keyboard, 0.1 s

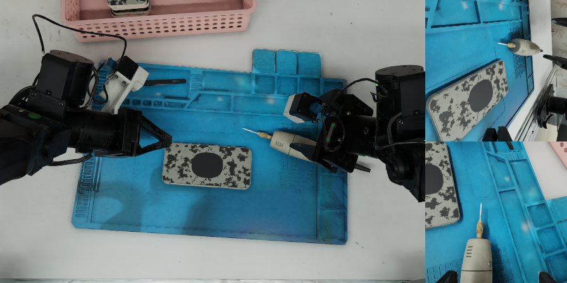R 146 775 288, -63 68 38, 35 -19 92, 60. L -75 771 264, 83 56 6, 56 -80 -20, 0. Camera 859, 0 95 32, 100 0 0

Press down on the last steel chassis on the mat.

-
